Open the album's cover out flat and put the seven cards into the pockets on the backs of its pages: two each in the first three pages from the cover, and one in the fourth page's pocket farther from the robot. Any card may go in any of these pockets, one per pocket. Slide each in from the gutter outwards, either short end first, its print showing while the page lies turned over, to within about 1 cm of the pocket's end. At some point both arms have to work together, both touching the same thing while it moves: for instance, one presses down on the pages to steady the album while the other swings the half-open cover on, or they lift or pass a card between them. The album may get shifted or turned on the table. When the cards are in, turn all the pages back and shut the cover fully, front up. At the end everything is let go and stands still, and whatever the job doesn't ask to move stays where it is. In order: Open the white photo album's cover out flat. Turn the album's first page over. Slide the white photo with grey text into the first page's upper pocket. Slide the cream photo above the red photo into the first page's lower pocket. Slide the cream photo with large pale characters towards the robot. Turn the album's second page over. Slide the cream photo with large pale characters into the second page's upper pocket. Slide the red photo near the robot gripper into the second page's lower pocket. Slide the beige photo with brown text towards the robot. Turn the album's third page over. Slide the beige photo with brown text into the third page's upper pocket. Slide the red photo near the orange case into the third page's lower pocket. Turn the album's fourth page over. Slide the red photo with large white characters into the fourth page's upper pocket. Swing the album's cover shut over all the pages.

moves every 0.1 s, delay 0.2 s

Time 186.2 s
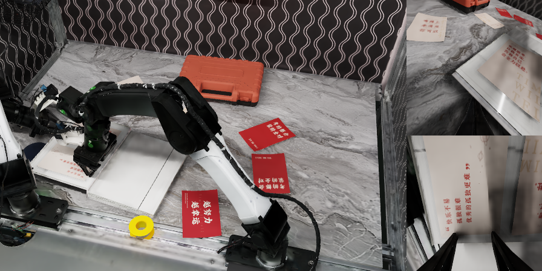C544 R426720452480598507536501593056 L397728496580557517534480408000

R499509499
R500500500500500500500
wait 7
R500497500500500500460
R500495500500500500460
R501489500501500502462
R501482500502500504483
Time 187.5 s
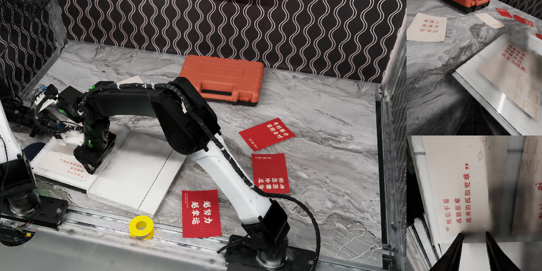C544 R427720452480598507536501593017 L397728496580557517534480408000

R502470499503500508495
R504458499505500512500
R506441500506500514500
R503428503507500517500
R513435507507500517500
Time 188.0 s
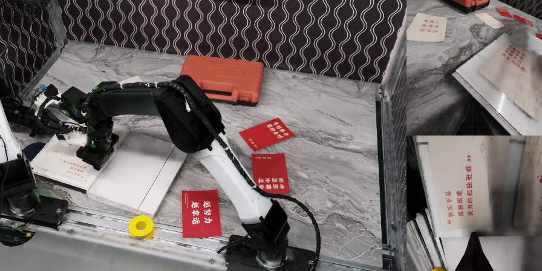C544 R429717450477597507536501593000 L397728496580557517534480408000

R528450507506500514500
R539465507505499511500
R539473507506498512500
R537476507507497514500
R536477507508496515500
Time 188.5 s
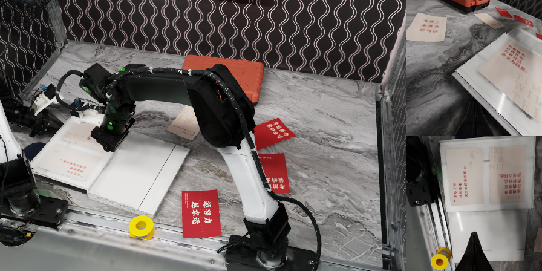C544 R441702451466593512538503592000 L397728496580557517534480408000

R520477507508496514500
R519481508509496514500
R522486507510496515500
R533492505509496515500
R523487507509497513500
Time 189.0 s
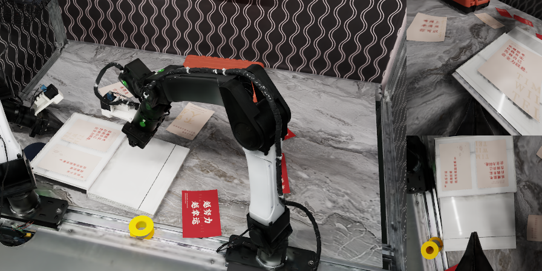C544 R455702452456589514538504592000 L397728496580557517534480408000

R518487509510496515500
R518492508511495515500
R528500505510495515500
R520495507510496513500
R516495507511495514500
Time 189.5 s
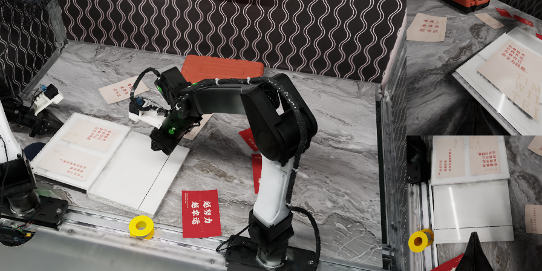C544 R470706454447583518540506592000 L397728496580557517534480408000

R515499507512494514500
R523506505511494514500
R516500507511495511500
R512501507512495512500
R511504507513494512500
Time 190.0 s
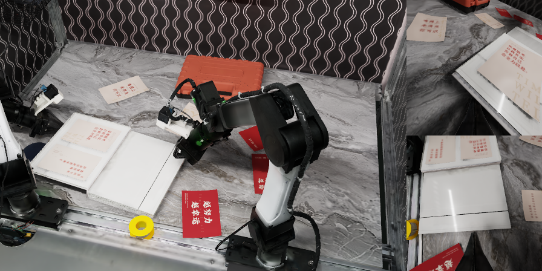C544 R483714455440577521541508591000 L397728496580557517534480408000

R515510505511495512500
R511513506510495509500
R502513505510494507500
R498511504509494506500
R497505504509496505500
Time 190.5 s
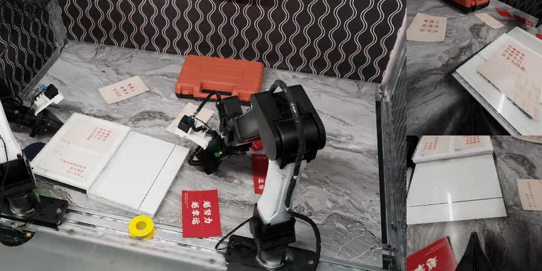C544 R489722456433570524539507592000 L397728496580557517534480408000

R495502506508497505500
R494501506508497504500
R494502505506497503500
R495502502505497503500
R494500502505498503500
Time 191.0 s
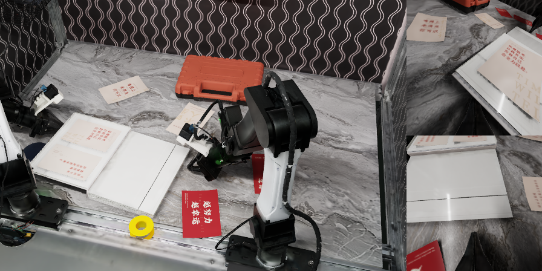C544 R488727457431568524537505593000 L397728496580557517534480408000

R492500502505498502500
R491500503504498502500
R492499502504498502500
R495497503503499502500
R496494503504499502500
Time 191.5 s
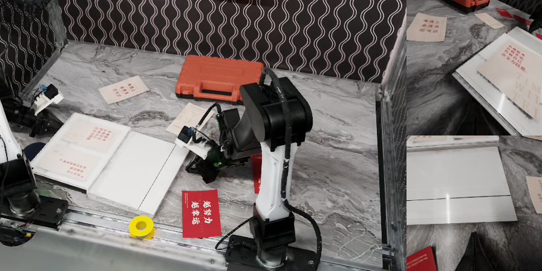C544 R487730457430567524536504593000 L397728496580557517534480408000

R497494502504499502500
R497494502503499502500
R497495501503499501500
R497496500
R498496500
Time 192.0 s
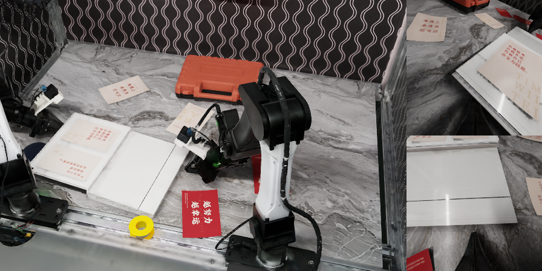C544 R486729458430567525536503593000 L397728496580557517534480408000

R499497500
R500497500
R500497500
R500497500
R500498500
hold
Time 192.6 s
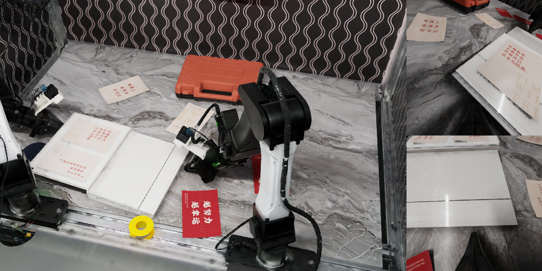C544 R486729458429566526535502593000 L397728496580557517534480408000

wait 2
R498500501
R495500501
R493500502
R492500504
R493500507
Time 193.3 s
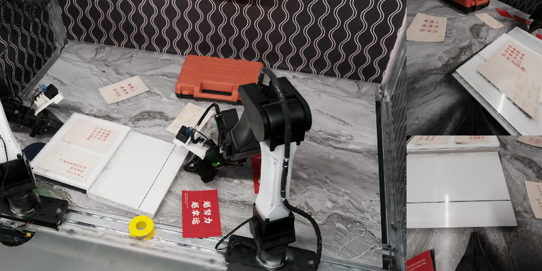C544 R485729457429566525534501594000 L397728496581557517534480408000

R493501509
R494500509
R496501509500502500500
R498500508501502502500
R499498508502502504500
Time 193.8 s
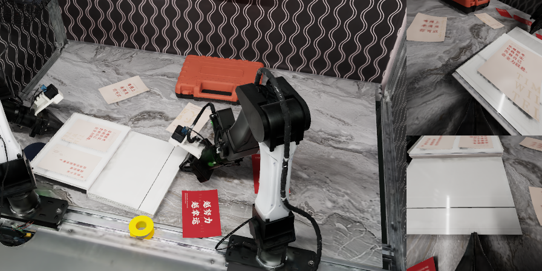C544 R482728457428565524533502594000 L397728496581557517534480408000

R499495508505502511500
R498493508507501518500
R496490507509500523500
R496488508510500525500
R494480508510500522500
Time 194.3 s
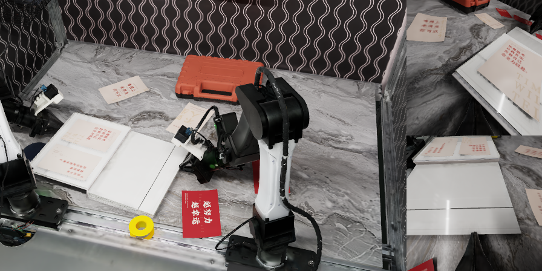C544 R483728457421555528535503594000 L397728496581557517534480408000

R493473510510500518500
R492465511508500511500
R494466509504500504500
R494463508500500498500
R492462508498501494500
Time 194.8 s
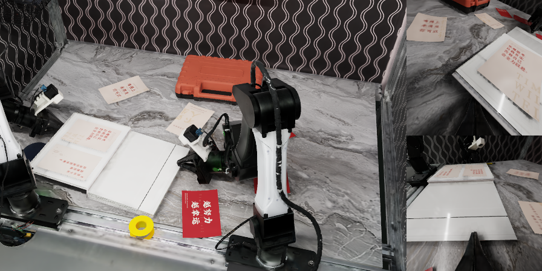C544 R481721459413537531534502594000 L397728496581557517534480408000

R486463508494501489500
R483469506489502485500
R478471509487504482500
R475473511487505481500
R475480512487505482500
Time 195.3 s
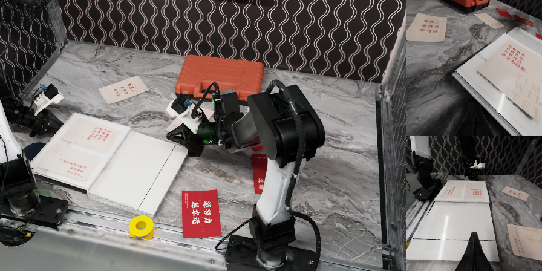C544 R472698463414541530531497595000 L397728496581557517534480408000

R476485512488506484500
R482495512489507487500
R486504510490506489500
R496510508492506491500
R500510508495505494500
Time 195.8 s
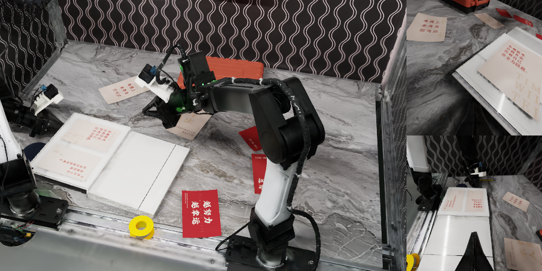C544 R460685466420553526530499595000 L397728496581557517534480408000

R502508507497505495500
R501506507498504497500
R500504508499503497500
R499503508499503498500
R499502507500502498500
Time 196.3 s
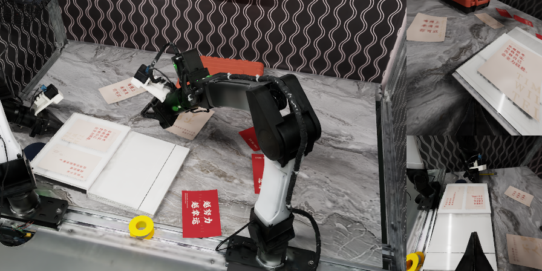C544 R460687467423558526533502594000 L397728496581557517534480408000

R500501504
hold
hold
hold
hold
